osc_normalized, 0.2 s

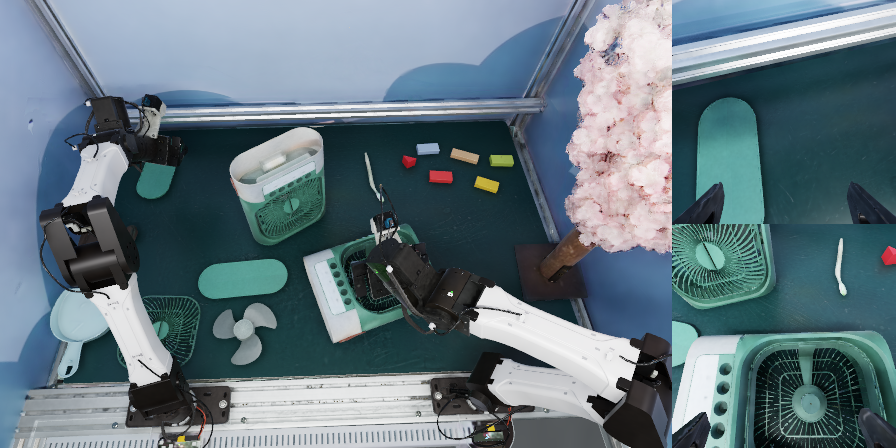R 233 -101 169, 68 25 -69, 29 -95 -5, 95. L 573 385 132, 66 -17 -73, -25 -97 0, 83. Camera -106 -4 894, 50 -2 -86, -4 -100 0

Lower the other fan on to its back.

[0.000, 0.000, 0.000, 0.000, 0.000, 0.000, -0.99, -0.088, -0.212, 0.239, 0.031, -0.045, -0.133, -0.61]
